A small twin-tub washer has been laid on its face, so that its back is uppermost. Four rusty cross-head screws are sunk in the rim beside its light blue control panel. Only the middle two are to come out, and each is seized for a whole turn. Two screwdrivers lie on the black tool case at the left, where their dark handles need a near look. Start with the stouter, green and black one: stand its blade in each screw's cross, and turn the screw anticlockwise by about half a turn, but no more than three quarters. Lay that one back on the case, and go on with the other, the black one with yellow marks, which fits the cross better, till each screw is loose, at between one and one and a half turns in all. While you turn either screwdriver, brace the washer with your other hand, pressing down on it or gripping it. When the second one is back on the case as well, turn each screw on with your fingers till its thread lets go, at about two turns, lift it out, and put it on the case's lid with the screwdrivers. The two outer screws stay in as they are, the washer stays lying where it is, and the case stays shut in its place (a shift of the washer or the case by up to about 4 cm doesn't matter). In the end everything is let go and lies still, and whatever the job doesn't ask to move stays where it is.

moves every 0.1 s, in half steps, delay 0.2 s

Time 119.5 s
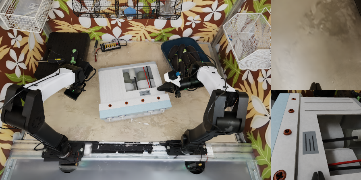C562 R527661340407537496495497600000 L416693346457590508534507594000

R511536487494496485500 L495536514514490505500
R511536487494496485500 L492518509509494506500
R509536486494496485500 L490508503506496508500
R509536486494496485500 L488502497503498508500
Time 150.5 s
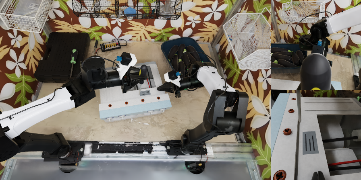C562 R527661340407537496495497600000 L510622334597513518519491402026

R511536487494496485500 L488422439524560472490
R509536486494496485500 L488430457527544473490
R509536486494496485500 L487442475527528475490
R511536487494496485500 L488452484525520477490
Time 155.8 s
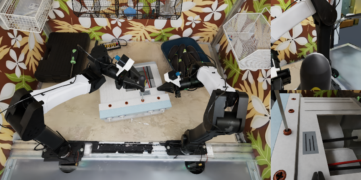C562 R527661340407537496495497600000 L509624324589499454454502411026

R509536486494496485500 L503516500494494505490
R509536486494496485500 L504518499494488505490
R509536486494496485500 L506516501494478505490
R511536487494496485500 L504516502494472505490
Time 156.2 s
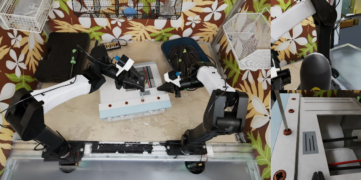C562 R527661340407537496495497600000 L509624323589499454454502411026

R511536487494496485500 L505516506493458508490
R511536487494496485500 L504516509495446506490
R509536486494496485500 L504516509493436508490
R509536486494496485500 L504514512493432508490
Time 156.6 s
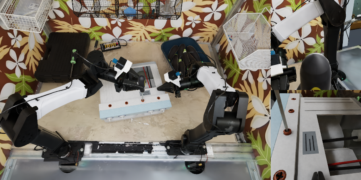C562 R527661340407537496495497600000 L509624324595498468468503405026

R511536487494496485500 L505514514492432506490
R511536487494496485500 L503514515492432506490
R511536487494496485500 L501514514492430506490
R509536486494496485500 L499514516492430506490
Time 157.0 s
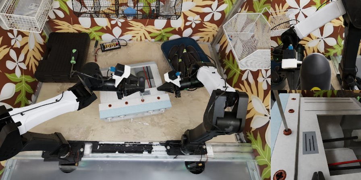C562 R527661340407537496495497600000 L509624324600497499499502400026

R509536486494496485500 L499516516493428508490
R509536486494496485500 L497516517492428506490
R511536487494496485500 L493516518492428506490
R511536487494496485500 L492516516494428505490
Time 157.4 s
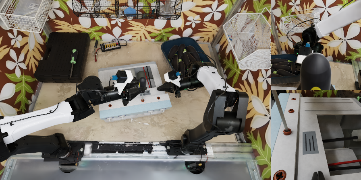C562 R527661340407537496495497600000 L510624324595498531531502405026

R509536486494496485500 L490514517494428505490
R511536487494496485500 L490514517494426505490
R511536487494496485500 L490514517494426505490
R509536486494496485500 L487514517495426504490
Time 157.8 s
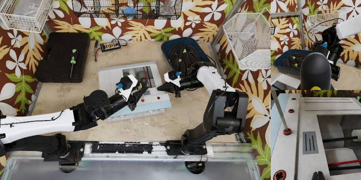C562 R527661340407537496495497600000 L510624324580498560560502420026

R509536486494496485500 L483512515494426502490
R511536487494496485500 L482512513494428502490
R511536487494496485500 L483512510497428502490
R509536486494496485500 L482512509497428502490
